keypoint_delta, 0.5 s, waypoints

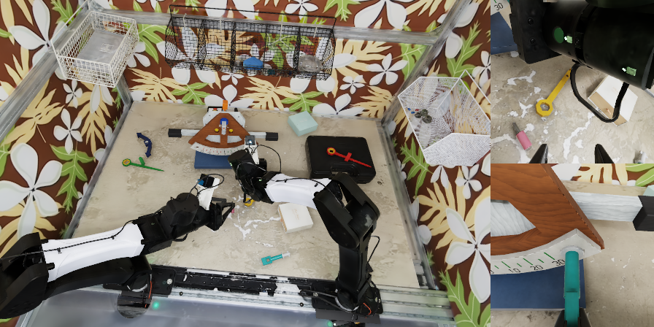R 39 774 555, 2 51 86, 100 -5 1, 9. L -34 741 366, 71 41 57, 70 -42 -58, 37. Camera 876, 2 82 57, 100 -3 0

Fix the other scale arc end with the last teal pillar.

R505495505504499500487501499 L526514463503527461514506482
